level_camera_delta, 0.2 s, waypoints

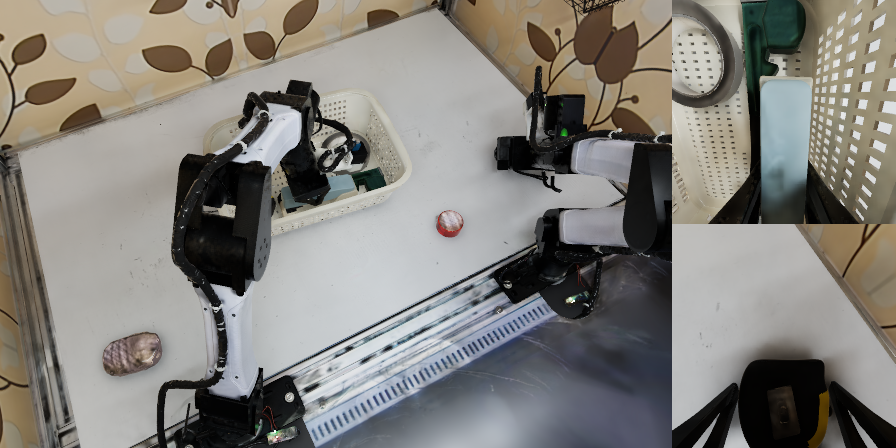R 388 790 641, -2 77 64, 100 0 4, 92. L -46 748 511, 17 98 9, 31 4 -95, 34. Camera 811, 0 86 51, 100 0 0

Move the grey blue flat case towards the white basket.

R499499502501501501489 L499515496496500502487
